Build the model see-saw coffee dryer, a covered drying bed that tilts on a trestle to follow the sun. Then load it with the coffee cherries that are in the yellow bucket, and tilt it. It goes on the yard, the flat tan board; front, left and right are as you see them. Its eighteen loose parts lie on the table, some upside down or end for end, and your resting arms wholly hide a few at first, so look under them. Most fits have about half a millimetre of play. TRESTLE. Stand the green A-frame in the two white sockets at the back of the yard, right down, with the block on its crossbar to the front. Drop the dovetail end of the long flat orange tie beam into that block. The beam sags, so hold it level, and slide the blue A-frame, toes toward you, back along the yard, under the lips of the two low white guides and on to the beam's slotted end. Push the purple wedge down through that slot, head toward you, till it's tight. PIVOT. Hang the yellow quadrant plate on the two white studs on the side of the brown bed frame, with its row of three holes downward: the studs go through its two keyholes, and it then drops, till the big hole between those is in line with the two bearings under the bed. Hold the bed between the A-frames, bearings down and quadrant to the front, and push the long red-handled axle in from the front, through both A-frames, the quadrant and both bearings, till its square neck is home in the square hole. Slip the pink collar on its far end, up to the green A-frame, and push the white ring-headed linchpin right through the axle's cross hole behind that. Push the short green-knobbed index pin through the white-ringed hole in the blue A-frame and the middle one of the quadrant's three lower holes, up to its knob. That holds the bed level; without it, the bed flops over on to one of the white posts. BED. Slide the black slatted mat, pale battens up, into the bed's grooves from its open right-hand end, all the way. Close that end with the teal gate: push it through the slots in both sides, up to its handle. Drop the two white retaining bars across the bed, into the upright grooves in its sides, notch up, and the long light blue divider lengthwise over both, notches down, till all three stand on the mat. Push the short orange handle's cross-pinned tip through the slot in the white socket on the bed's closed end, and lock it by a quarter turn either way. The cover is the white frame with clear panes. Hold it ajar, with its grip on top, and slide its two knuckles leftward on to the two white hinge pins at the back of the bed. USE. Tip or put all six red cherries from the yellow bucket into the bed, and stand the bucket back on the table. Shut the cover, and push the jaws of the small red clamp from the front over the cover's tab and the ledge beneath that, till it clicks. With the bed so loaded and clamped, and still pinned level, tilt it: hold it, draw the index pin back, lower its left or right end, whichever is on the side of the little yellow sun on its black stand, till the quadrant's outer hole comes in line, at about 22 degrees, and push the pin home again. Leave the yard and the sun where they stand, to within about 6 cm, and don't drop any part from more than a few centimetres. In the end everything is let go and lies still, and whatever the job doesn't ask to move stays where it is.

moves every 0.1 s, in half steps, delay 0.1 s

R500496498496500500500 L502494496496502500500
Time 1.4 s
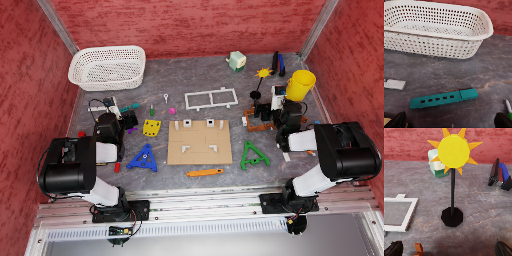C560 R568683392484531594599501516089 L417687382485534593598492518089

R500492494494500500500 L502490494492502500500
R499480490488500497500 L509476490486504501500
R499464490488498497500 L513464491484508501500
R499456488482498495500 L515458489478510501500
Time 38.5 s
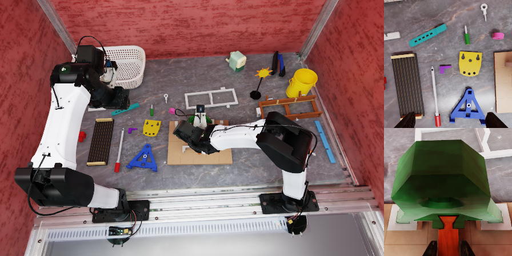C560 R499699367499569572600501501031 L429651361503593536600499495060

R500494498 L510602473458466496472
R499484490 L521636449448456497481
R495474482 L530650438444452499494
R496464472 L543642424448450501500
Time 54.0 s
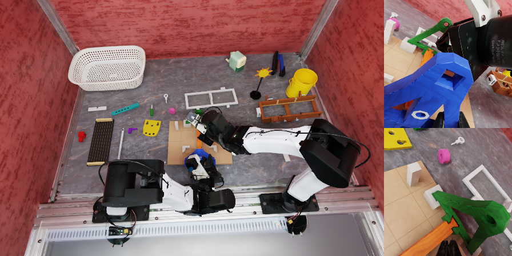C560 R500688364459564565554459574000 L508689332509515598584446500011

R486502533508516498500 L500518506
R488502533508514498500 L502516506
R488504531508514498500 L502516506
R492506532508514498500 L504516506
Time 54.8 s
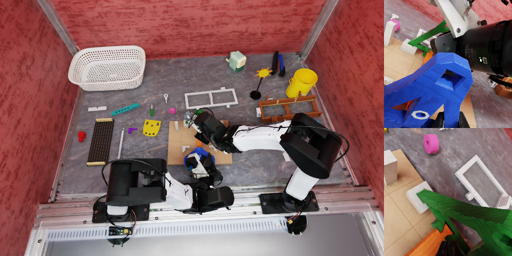C560 R500694369469564570557453567000 L507690333508514599584446500011

R491496521506508504500 L504516502
R491488519506508504500 L506516500498504502490
R491488519506506504500 L506518500498504504490
R491490517504506504500 L504518500498504504490
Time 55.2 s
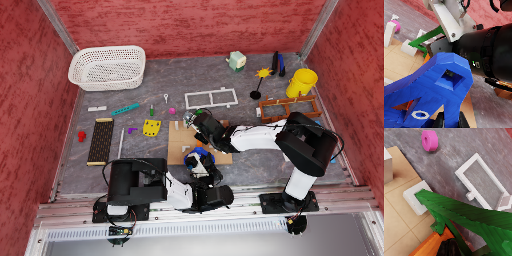C560 R500695370471564571557452566000 L507690334508513599584446501011

R491492515504506504500 L504514500498504504490
R493492514504506504500 L504508500
R497498510 L504502500
R500500504
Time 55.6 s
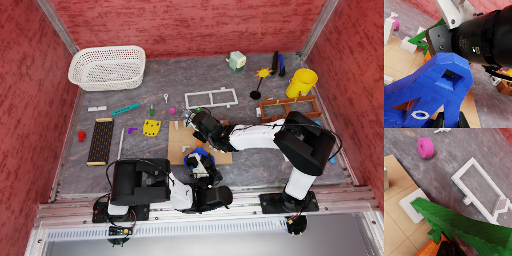C560 R499694371471562573559452565000 L507692334509514599585448500011

hold
hold
hold
hold
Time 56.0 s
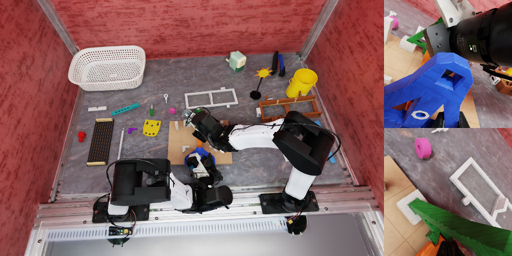C560 R499694372472562574560452563000 L508692334510514598585447499011

hold
R500504500
R498506500502498500500
R496508500
R496510498504498500500
R500510496
R502508496
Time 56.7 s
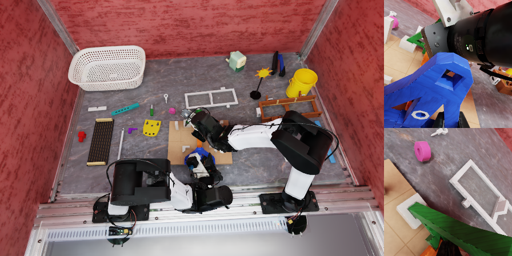C560 R498694372471561574561452563000 L508692334510514598585447499011

R506510494
R506514492
R507514490
R508516492
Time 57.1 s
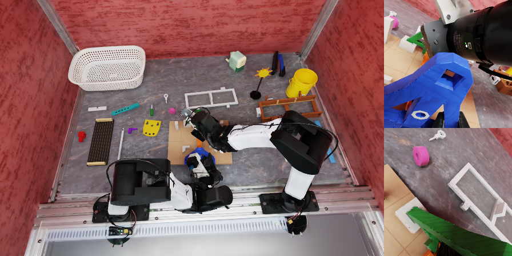C560 R497693373471559575562452562000 L508692334510514598585447499011

R508514492
R504508496
hold
hold
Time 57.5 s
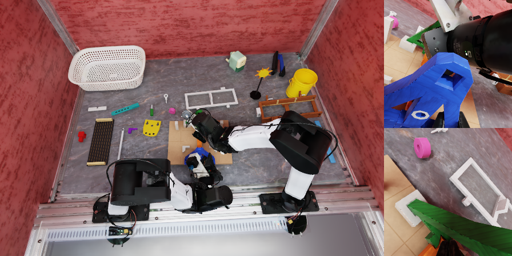C560 R499695372472560575560451563000 L508692334510514598585447499011

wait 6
R500504500
R498504500
R500504498
R500504498
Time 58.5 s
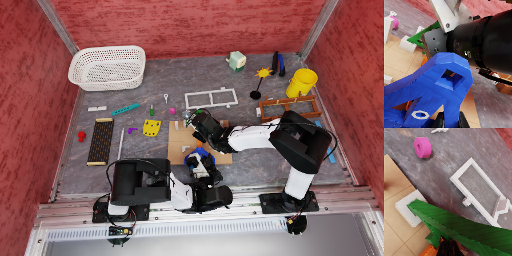C560 R498696372472560575560450563000 L508692334510514598585448499011

hold
R500504498
R500504498
R500506498
R500506498
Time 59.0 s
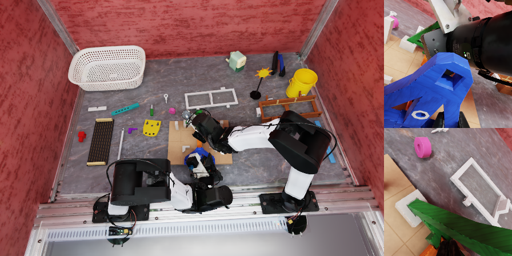C560 R498696372471560575560450563000 L508692334510514598585448499011

R500506498
R500508498
R502508498
R502508498
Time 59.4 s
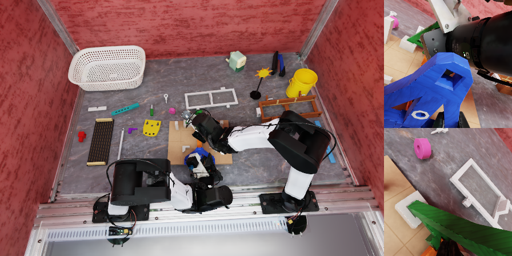C560 R498696372471559575561450562000 L508692334510514598585448499011

R502508496
R502508496
R502510496
R502510496
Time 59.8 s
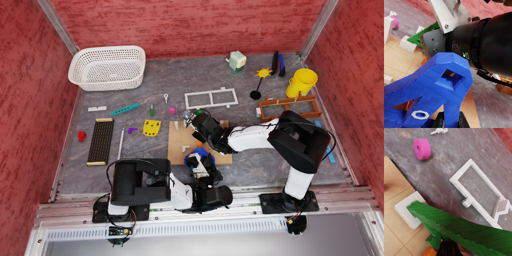C560 R498696373471559576561450562000 L508692334510514598585448499011

R502508496
R502508496
R502508496
R502508496
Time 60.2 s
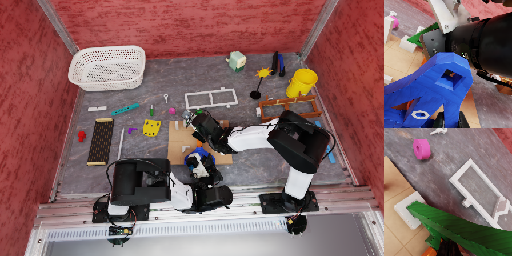C560 R498696373471559576561450562000 L508692334510514598585448499011

R502508496
R502504496
R502502496
R502500494
R502496494
R502494494496498498500
R504492492
R504492492
R504492494
R504492494
R504492494
R504492494
R500492498
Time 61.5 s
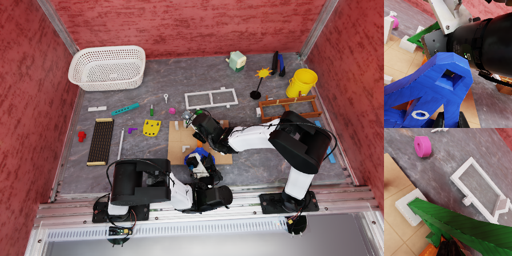C560 R499696372471560575560450563000 L508692334510514598585448499011

R498492502
R498492504
R498492504
R498492504
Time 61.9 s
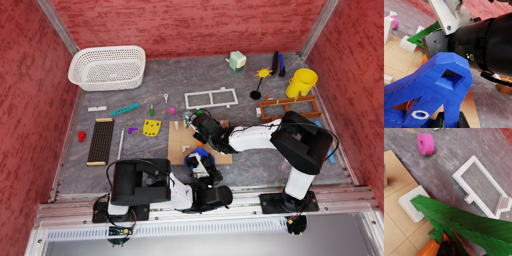C560 R499696371471561574559451564000 L508692334510514598585448499011

R498492504
R498492504
R498492504
R498492504
R498492504
R496492504
R496492504
R496492504
R498492504
R496492504
R498494504
R496494504
R498494504
R496494504
R498494504
R496498504
R496502504
R496502504
R498502504
R498502504
R498502502
R498504502
R498502502
R498504502
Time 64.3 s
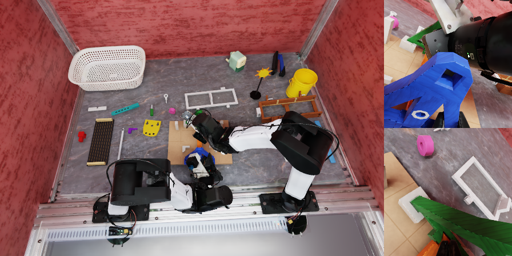C560 R499696371471561574559451564000 L508692334510514598585448499011

R500506502
R502508500
R502508500
R502510498
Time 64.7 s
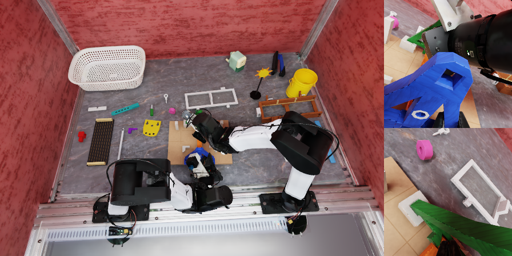C560 R498695372470560574560451563000 L508692334510514598585448499011

R504510498
R504508498
R504506500
R502504498
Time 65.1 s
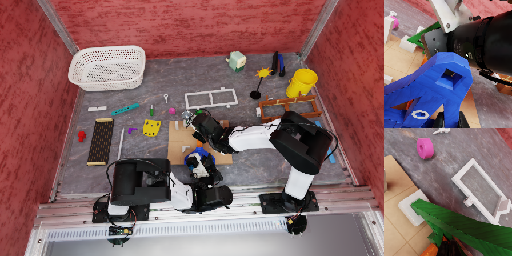C560 R498695372470560574560451563000 L508692334510514598585448499011

R502504498
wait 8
R502506498
R502506500
R502506500
R500506500
R500508500
R502508500
R500508498
R502508498
R502508498
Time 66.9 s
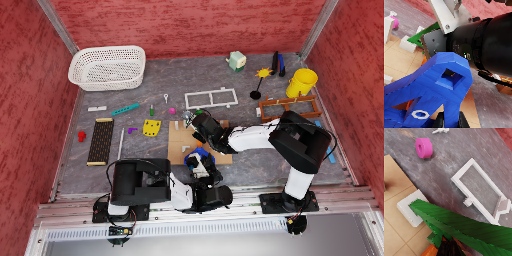C560 R498696372471560575560451563000 L508692334510514598585448499011

R502508496
R502508496
R502508496
R502508498
R502508496
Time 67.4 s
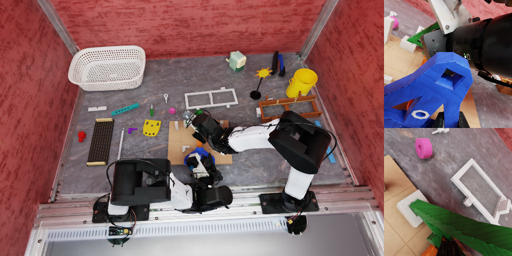C560 R498696372471559575560451563000 L508692334510514598585448499011

R502508496
R502504496
R502500496
R502496496
R502492496
R502492496
R502494496
R502492496
R502494496
R502494496
R502494498
R500494498
R498492500
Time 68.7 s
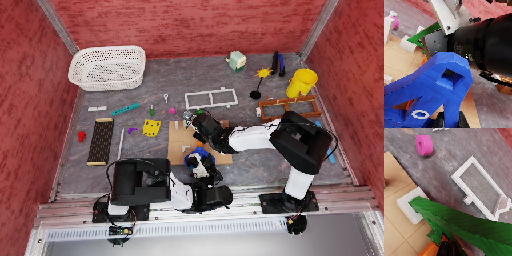C560 R499696372471561574560451563000 L508692334510514598585448499011

R498492502
R498492502
R498492504
R496492504
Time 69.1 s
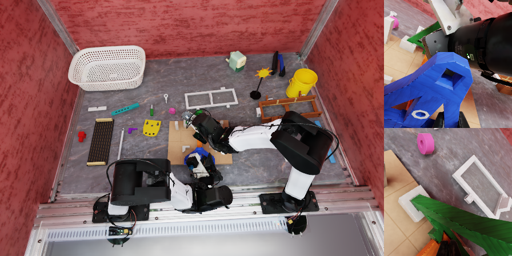C560 R499696371472561574559451564000 L508692334510514598585448499011

R496492504
R496492504
R496492504
R496492504
R496494504
R496494504
R496494502
R496494502
R496494504
R498494504
R498494504
R496494504
R496494502
R496498504
R496502504
R498502504
R500504502
R500506502
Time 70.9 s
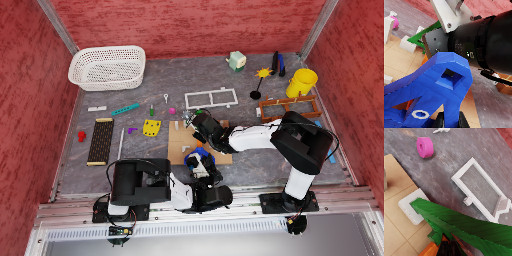C560 R498695372471560574560451564000 L508692334509514598585448499011

R500508500
R500508500
R502508500
R502508500
R502508500
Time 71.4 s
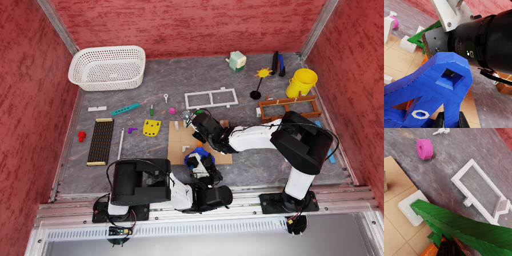C560 R498695372470560574560451563000 L508692334509514598585448499011

R502510498
R502510498
R502510498
R502510498
R502506498
R502504500
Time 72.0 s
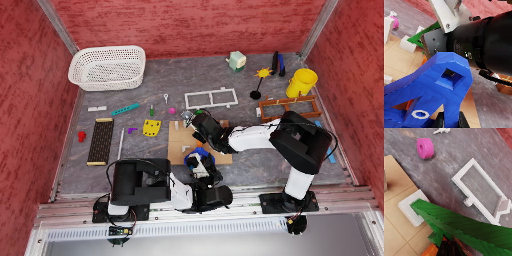C560 R498696372471560574560451563000 L508692334509514598585448499011

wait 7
R502506498
R502506498
R502506498
R502506498
R504508498
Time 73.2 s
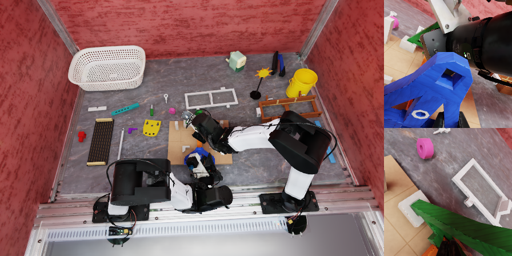C560 R498696372470560574560451563000 L508692334509514599585448499011

R504508498
R504508498
R504508496
R504508498
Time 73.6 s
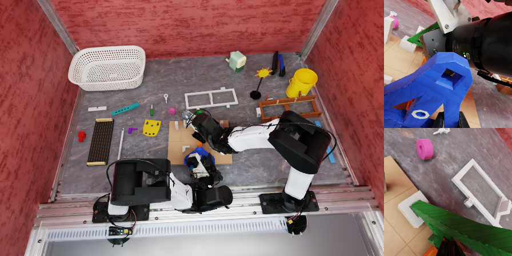C560 R498696372470559575560451563000 L508692334509514599585448499011

R504508498
R504508498
R502508496
R502508496
R504506496
R504502498
R506498498
R506494498
R506492498
R506492496
R506492496
R506492496
R506492496
R506492496
R506492498
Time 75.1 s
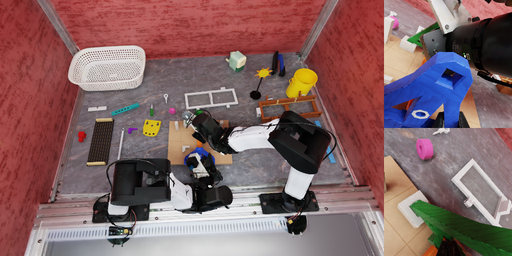C560 R498696372470560575560451563000 L508692334509514599585448499011

R504492498
R500492502
R498492502
R496490504
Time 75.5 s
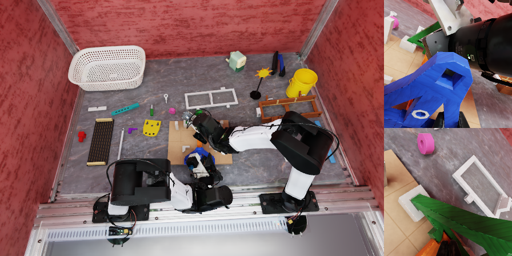C560 R499696371471561574559451564000 L508692334509514599585448499011

R496492504
R496490504
R496492504
R496492504
R496492504
R496492504
R496492504
R496492504
R496492504
R496492504
R496492504
R496492504
R494492502
R494492502
R494492502
R492496500
R490500497
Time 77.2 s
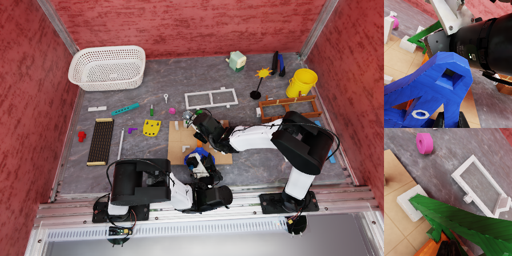C560 R499696371471561574559451564000 L508692334509514599585448499011

R492502498
R494504500
R496504500
R498506500
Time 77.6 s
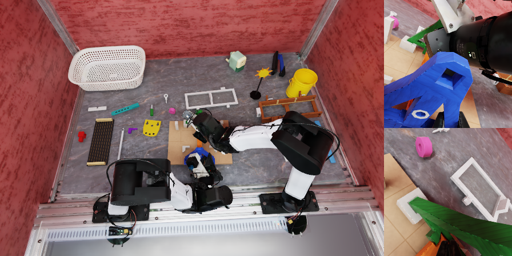C560 R499695372471560574560451564000 L508692334509514599585448499011

R498506498
R498506498
R498506498
R498506498
R498506498
R498506500
R500506500
R500506502
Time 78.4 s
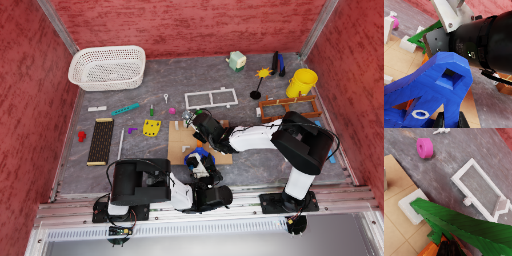C560 R499695372470560574560451564000 L508692334509514599585448499011

R500506500
hold
hold
hold
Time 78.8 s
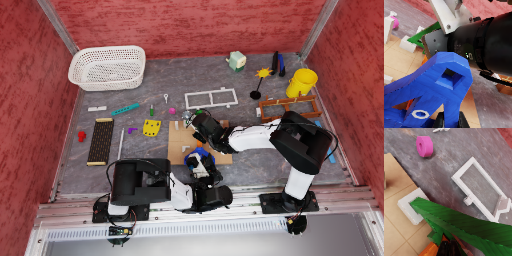C560 R499696372471560574560451563000 L508692334509514599585448499011

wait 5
R500504500
R500504500
R500504500
R502504500
R502506498
R502506498
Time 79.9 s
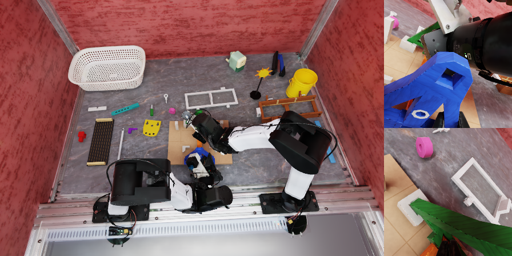C560 R498696372471560575560451563000 L508692334509514599585448499011

R502508498
R504508498
R504508498
R504508496
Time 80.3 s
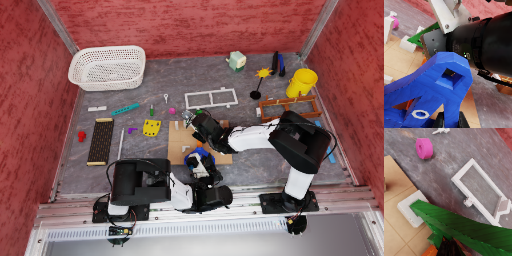C560 R498696372471560575560451563000 L508692334509514599585448499011

R504510496
R504510496
R504510496
R504510496
R506510496
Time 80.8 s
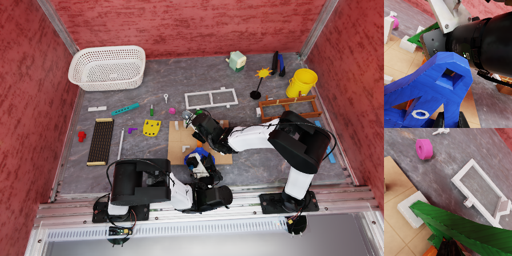C560 R498696372470559575560451563000 L508692334509514599585448499011

R506510496
R504510496
R504510496
R504510496
R504510496
R504508496
R506504496
R508500496
R508496496
R508494496498500494500
R508494496498500494500
R508494496
R508494496
R508494496
R508494496
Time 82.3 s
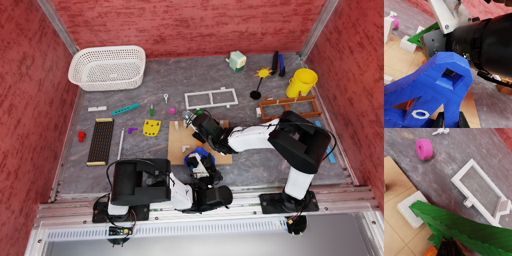C560 R498696372470559575560451563000 L508692334509514599585448499011

R506494498
R502494500
R500494502
R500494502
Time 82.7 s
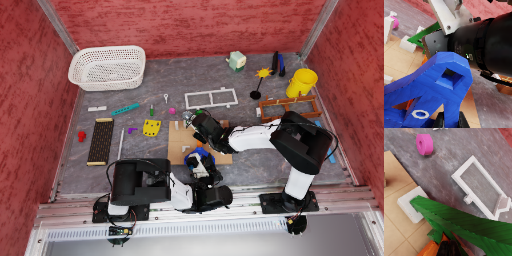C560 R499696371472561574559450563000 L508692334509514599585448499011

R500494502
R498492504
R498492504
R496492504
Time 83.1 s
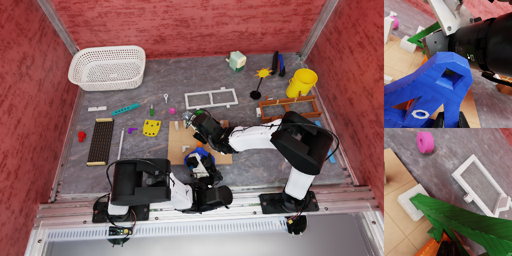C560 R499696371472561574559450564000 L508692334509514599585448499011

R496494504
R496494504
R496494504
R496494504
R496494504
R496494504
R496494504
R496494502
R496494502
R496494502
R496494504
R496494504
R498498506
R500502508
R500502506
R500504504
R502508502
R502508502
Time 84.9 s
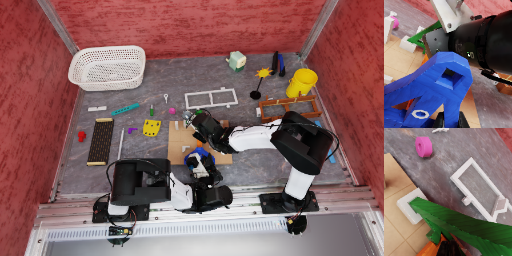C560 R499695372472560575559450563000 L508692334509514599585448499011

R504510502
R504510502
R502510500
R502510498
R500512496
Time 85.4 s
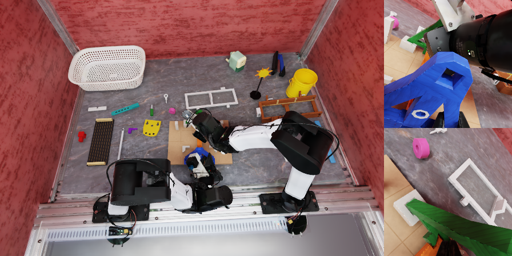C560 R499695372472559575560450562000 L508692334509514599585448499011

R502512496
R500510496
R500504498
hold
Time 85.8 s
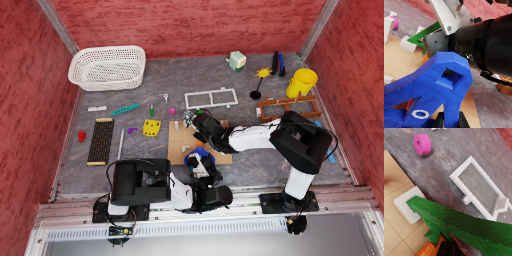C560 R499696372472560575559450563000 L508692334509514599585448499011

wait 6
R500504500
hold
hold
hold
R500504500
R500506500
R500506498
R502506498
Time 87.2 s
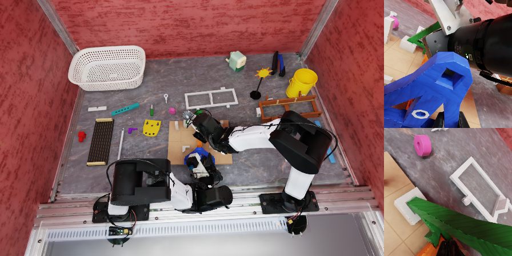C560 R499696372471560575559450563000 L508692334509514599585448499011

R502506498
R502504498
R502506498
R502504498
R502504498
R502504498
R502504498
R502504498
R500500496
R496498492498500500500
R496494492
R496492494
R496490494
R496488494498500502500
R496488494
R496488494
R496488494
R496488494
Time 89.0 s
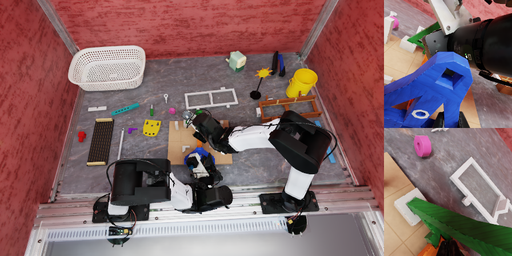C560 R499696372471560575560450563000 L508692334509514599585448499011

R496488494
R496488496
R496488498
R496488502
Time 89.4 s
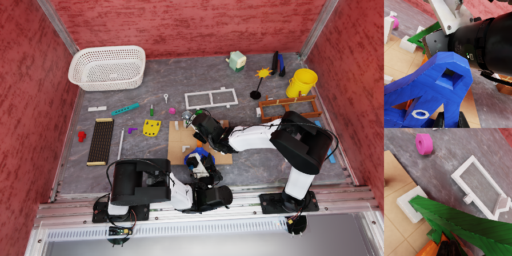C560 R499696371472561574559450564000 L508692334509514599585448499011

R496488504
R494488504
R496488506
R494488506
R494488504
R494488506
R496488506
R496490506
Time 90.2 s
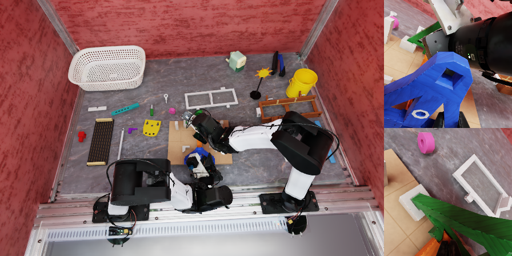C560 R499696371472562573559451564000 L508692334509514599585448499011

R496490506
R496490506
R496490506
R496492506
R498494504
R500496502
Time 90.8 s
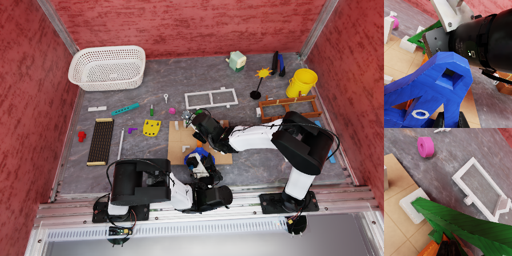C560 R498695371471561574559451564000 L508692334509514599585448499011

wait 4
R504502502
R508506506502504500500
R506508504
R506510502
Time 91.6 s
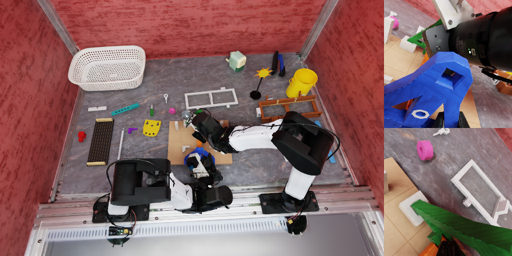C560 R498694372470560574560451563000 L508692334509514599585448499011

R506514500
R508516500
R510518499
R510518499
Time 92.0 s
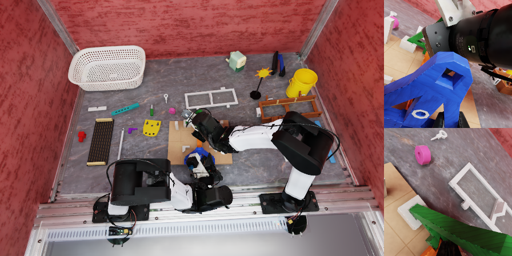C560 R498693372470558575561451562000 L508692334509514599585448499011

R510520499
R508520496
R508520496
R508520496496500496500
R508520496
R504516496
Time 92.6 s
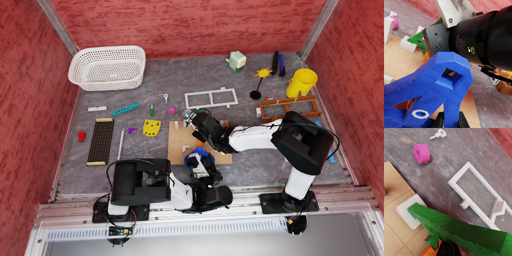C560 R498694372470559576561451562000 L508692334509514599585448499011

R502508498
hold
hold
hold
